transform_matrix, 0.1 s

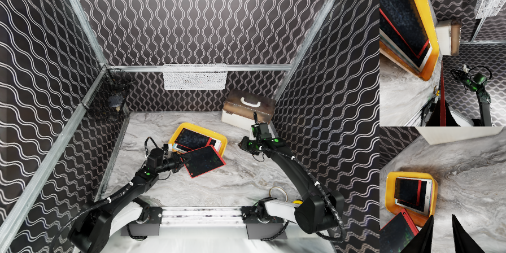R 308 -232 181, 51 18 -84, -27 -90 -35, 34. L 230 71 185, 40 -87 -28, 13 -24 96, 5. Camera -133 59 897, 63 0 -77, 0 -100 -1
right matrix: 0.821 -0.266 0.506 0.308 -0.402 -0.898 0.180 -0.232 0.406 -0.351 -0.843 0.181; gripper: 0.034
left matrix: 0.908 0.130 0.399 0.230 0.419 -0.244 -0.875 0.071 -0.016 0.961 -0.276 0.185; gripper: 0.005

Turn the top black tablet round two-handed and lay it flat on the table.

right matrix: 0.832 -0.231 0.505 0.330 -0.382 -0.898 0.219 -0.236 0.403 -0.375 -0.835 0.196; gripper: 0.035
left matrix: 1.000 0.013 0.015 0.180 0.018 -0.268 -0.963 0.049 -0.009 0.963 -0.268 0.192; gripper: 0.000
